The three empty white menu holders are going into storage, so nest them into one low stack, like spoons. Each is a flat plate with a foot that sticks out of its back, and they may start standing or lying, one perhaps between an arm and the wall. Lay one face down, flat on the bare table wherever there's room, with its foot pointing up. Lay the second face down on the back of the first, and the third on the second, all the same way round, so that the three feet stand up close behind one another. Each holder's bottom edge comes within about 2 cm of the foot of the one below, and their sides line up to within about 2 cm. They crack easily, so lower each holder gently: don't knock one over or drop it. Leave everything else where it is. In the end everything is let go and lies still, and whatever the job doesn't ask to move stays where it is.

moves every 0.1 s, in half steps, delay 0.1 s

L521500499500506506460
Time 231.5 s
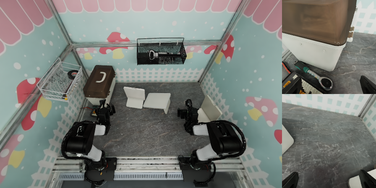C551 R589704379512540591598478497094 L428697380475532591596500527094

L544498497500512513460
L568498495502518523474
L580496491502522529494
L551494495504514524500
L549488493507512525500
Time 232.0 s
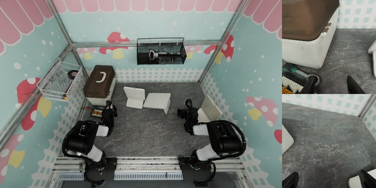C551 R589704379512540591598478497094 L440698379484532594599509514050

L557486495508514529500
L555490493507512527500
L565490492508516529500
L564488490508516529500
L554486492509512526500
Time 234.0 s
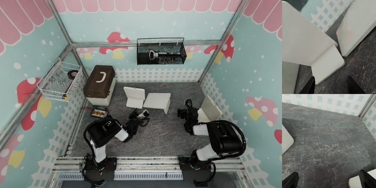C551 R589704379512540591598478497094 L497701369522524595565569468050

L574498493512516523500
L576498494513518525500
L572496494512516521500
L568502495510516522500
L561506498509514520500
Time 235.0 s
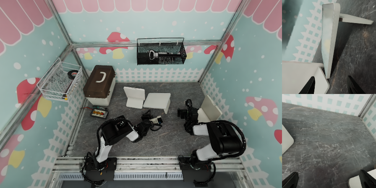C551 R589704379512540591598478497094 L520705367534524591537585464050

L529510505503508508500
L527508505502506506500
L527506505502506506500
L527508505502506506500
L524506502501506504500
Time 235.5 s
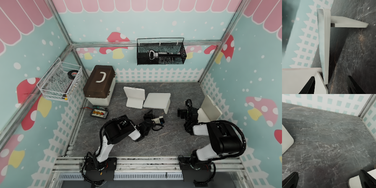C551 R589704379512540591598478497094 L524707368536524590533587463050

L520504502
L515502499
L513500500
L513500500
L513500500
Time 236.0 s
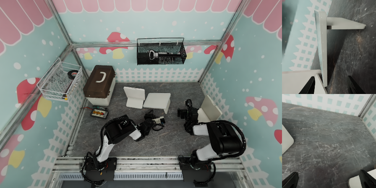C551 R589704379512540591598478497094 L525707368537525590531588463050

L510502499
L506500500
hold
hold
hold
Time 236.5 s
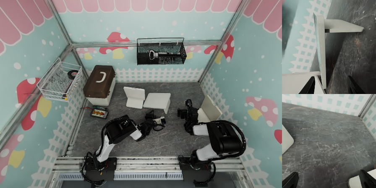C551 R589704379512540591598478497094 L526708368538525589530588463050

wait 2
L512494521502500499500
L523488543504500499500
L529488558506500498500
L521494558
L512504551503498503500
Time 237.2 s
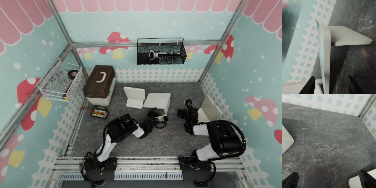C551 R589704379512540591598478497094 L532705373539521589532588465050

L508508540
L509508531501500504500
L505506526
L502502523
L499504522501500502500
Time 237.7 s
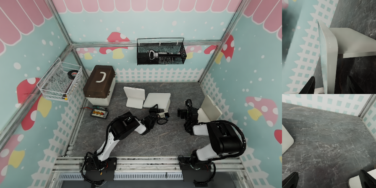C551 R589704379512540591598478497094 L535705380539520590532589467050

L499504522
L502506523
L502504523501498502500
L499502515
L495504510
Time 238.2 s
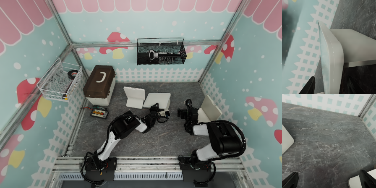C551 R589704379512540591598478497094 L536705384539519590532589467050

L492506507
L492506507
L492506507
L492506507
L492506507
L495504504
hold
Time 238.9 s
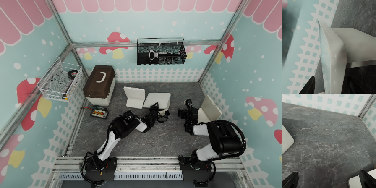C551 R589704379512540591598478497094 L535705385538519590531589468050

hold
hold
L503492503500502500472
L505484507500502500472
L507472513502500499480
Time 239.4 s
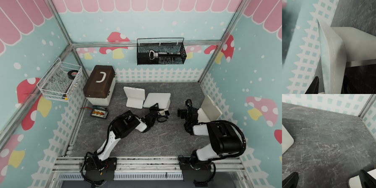C551 R589704379512540591598478497094 L535706385539520590531589467030

L508460516501500497494
L508454516501500497492
L509450514501500497494
L507454508501502497482
L506466500500502500485
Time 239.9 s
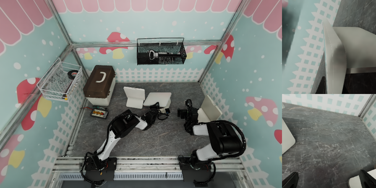C551 R589704379512540591598478497094 L536702389538519591532589468014

L504480492499504503488
L502482493499502503489
L502482493499502503489
L506472492
L509464490
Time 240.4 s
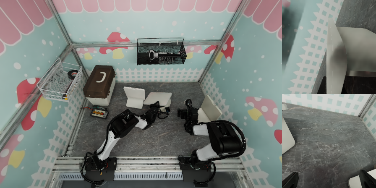C551 R589704379512540591598478497094 L536701389538519591533589468012

L515454488
L521446488
L525436487
L529426486506500494490
L522430490508500493490
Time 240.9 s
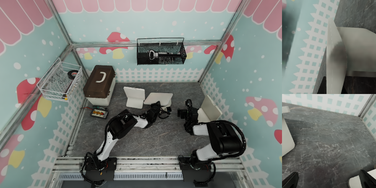C551 R589704379512540591598478497094 L538699388538524589528589464012

L516434497509500490490
L509438501511498488490
L508438504512498485490
L506438504512496485490
L506438504512496485490
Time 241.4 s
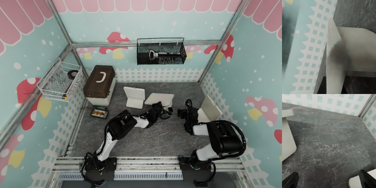C551 R589704379512540591598478497094 L540698386538526589525589463012

L505440502512498485490
L506442504512498485490
L504446505510498486490
L504456505510496486490
L501470504507498489490
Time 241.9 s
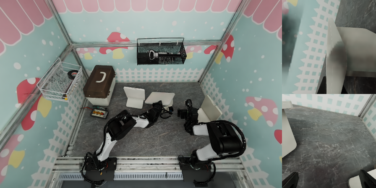C551 R589704379512540591598478497094 L540694386538524589527590465012

L503484501504498492490
hold
hold
hold
hold
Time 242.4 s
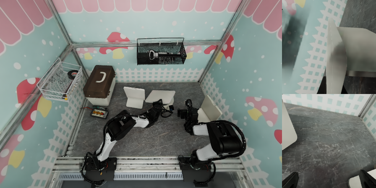C551 R589704379512540591598478497094 L540690387538520590531590468012

L497494503497500491490
L492486507494498483490
L488474508490496472490
L484464510485496463490
L488464508482496455490
L485470512477496453490
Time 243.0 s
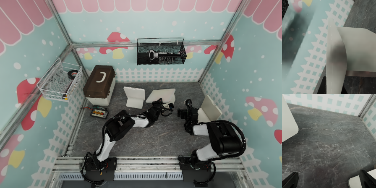C551 R589704379512540591598478497094 L540685387539517591544583466012

L488486515475496454490
L493496515471498455490
L499502515471498453490
L502502516471500453490
L505502520472500450490
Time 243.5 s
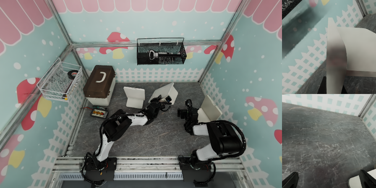C551 R589704379512540591598478497094 L539679389539515591569560460012

L505504521472500450490
L506508523470500451490
L509516525471500453490
L511526526469500454490
L514538527468502456490
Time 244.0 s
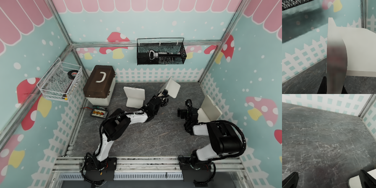C551 R589704379512540591598478497094 L540672393542511590586527457012

L517552530466502457490
L518568532465502459490
L520584533463502462490
L520590533461502463490
L522590533463502462490
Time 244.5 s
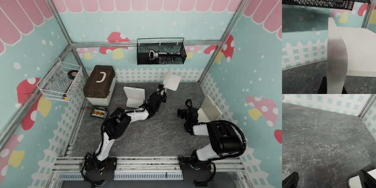C551 R589704379512540591598478497094 L543668397544506590590490457012

L522588533463502462490
L520586533465502459490
L521588535465502459490
L521594535465502459490
L521596535465502459490
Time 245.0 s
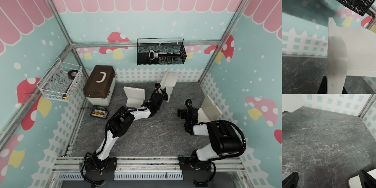C551 R589704379512540591598478497094 L546671402545505589581456462012

L520600533465502459490
L520602531466500459490
L518602532466500459490
L518604532466500459490
L515602531465498459490
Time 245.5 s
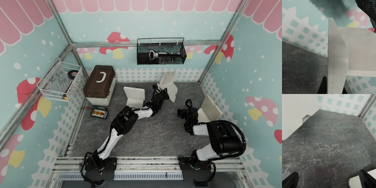C551 R589704379512540591598478497094 L550679407545506589564428472012

L513600530465498459490
L511598526463498460490
L510602522459496461490
L506604517454496465490
L505608513451496470490
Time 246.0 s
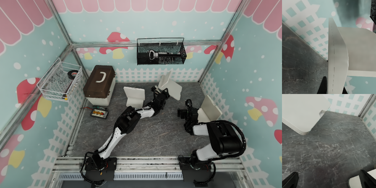C551 R589704379512540591598478497094 L553684411545505589537408487012

L503608508447498476490
L503608503444498479490
L501610497442498485490
L498610494443498488490
L495608493453500498490
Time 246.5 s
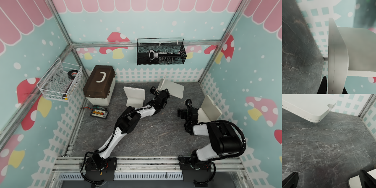C551 R589704379512540591598478497094 L554688412545516588513402512012

L494602494463500503490
L494594496470500506490
L493588498475502507490
L493586498477502508490
L494584500481502511490
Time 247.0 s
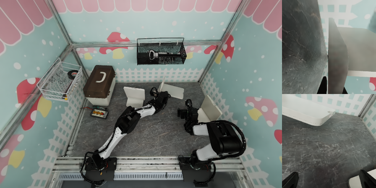C551 R589704379512540591598478497094 L555694410546526585506404527012

L492580501484502514490
L491578503486502515490
L491578503488502515490
L490578501488502515490
L490578501488502515490
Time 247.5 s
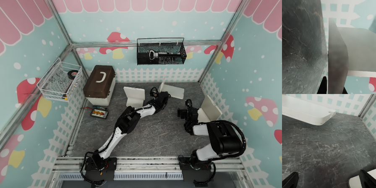C551 R589704379512540591598478497094 L555694410546528584505404529012

L490572501488502515490
L492558501492502513490
L496532499494502508490
L500504500
L502488499
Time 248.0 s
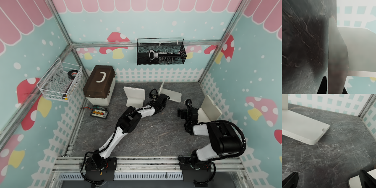C551 R589704379512540591598478497094 L553706410544537582511407535012

L503484501
L503484501
L503484501
L503484501
L503484501
L503484501
L503484501
L503486501
L502486499
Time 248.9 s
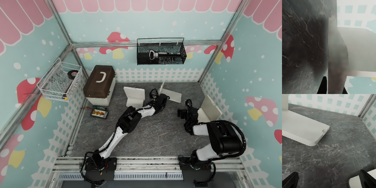C551 R589704379512540591598478497094 L553706410545537582512407535012

L500488500
L500490500
L500490500
L500492500
L500492500
L498494501
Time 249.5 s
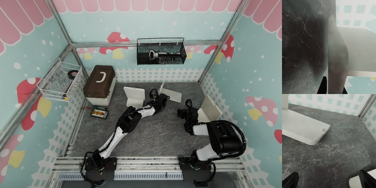C551 R589704379512540591598478497094 L554705410545536582512407534012

L498494501
L498500501
L499508498
L500514500
L499522498
L497530499
L497540497
L495542498497498503514
